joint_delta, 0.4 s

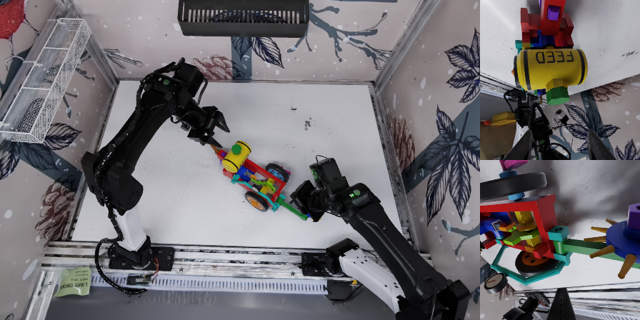R joints 27 53 42 -56 -18 73, 159 -164 123, 20 47 -86, -63 -61 -48, 0. L joints -23 110 113 -81 39 -91, 318 53 228, -9 -63 -77, 91 -37 19, 50. Camera -100 -22 908, 45 3 -89, 4 -100 -1

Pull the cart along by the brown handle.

R498504495504493496500 L472497549466389641496
